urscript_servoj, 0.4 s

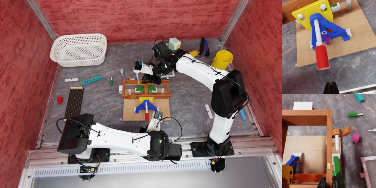R joints 33 107 89 -44 -33 -46, 327 14 148, 3 65 -76, 100 -5 0, 7. L joints -96 100 72 -68 -47 -78, 91 6 119, 73 1 -68, -24 -93 -28, 0. Camera -133 34 831, 49 0 -87, -5 -100 -2
servoj([0.5693, 1.8733, 1.5451, -0.7629, -0.5745, -0.8006]) # right
rq_move(234) # right
servoj([-1.6719, 1.7512, 1.2495, -1.1919, -0.8184, -1.3602]) # left
rq_move(255) # left

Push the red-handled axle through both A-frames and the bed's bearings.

servoj([0.5693, 1.8733, 1.5451, -0.7616, -0.5765, -0.8048]) # right
rq_move(255) # right
servoj([-1.7565, 1.9615, 1.2749, -1.4245, -1.0095, -1.2838]) # left
